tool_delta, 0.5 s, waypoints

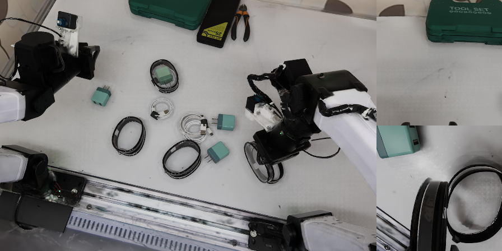R 167 602 204, -21 97 -11, 89 23 39, 16. L -254 577 492, 27 42 86, 95 -1 -30, 27. Camera 698, 0 90 43, 100 0 0

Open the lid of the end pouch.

R514495497484508545485 L500500500500500500501
